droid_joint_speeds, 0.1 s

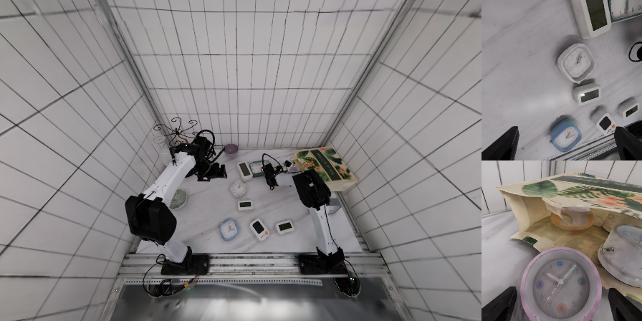R joints 23 136 82 -10 74 53, 483 -271 43, 50 -83 -24, -82 -54 16, 93. L joints -13 99 94 -74 18 -12, 340 178 203, 12 -36 -93, -6 -93 35, 92. Camera -54 60 800, 65 0 -76, 0 -100 0

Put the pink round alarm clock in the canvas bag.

[-0.06, 0.00, -0.16, 0.47, -0.05, -0.31, 0.00, 0.00, 0.00, 0.00, 0.00, 0.00, 0.00, 0.00]
